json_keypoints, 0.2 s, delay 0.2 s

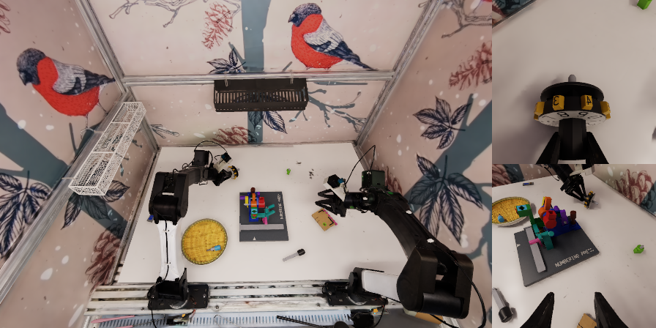R 284 -211 182, 38 77 -52, 89 -45 -1, 35. L 510 158 40, 43 -62 -66, -81 -59 3, 24. Camera -119 63 883, 64 0 -77, -2 -100 -1
{"right": {"points": [238.2, -303.5, 243.9, 259.0, -198.9, 182.3, 308.1, -223.5, 181.7]}, "left": {"points": [458.9, 231.7, 119.3, 492.7, 144.9, 40.6, 528.0, 170.7, 39.5]}}

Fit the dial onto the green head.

{"right": {"points": [238.2, -303.5, 243.9, 258.9, -198.9, 182.3, 308.3, -223.7, 181.7]}, "left": {"points": [460.9, 230.3, 123.4, 505.6, 151.4, 44.2, 521.7, 163.3, 44.0]}}
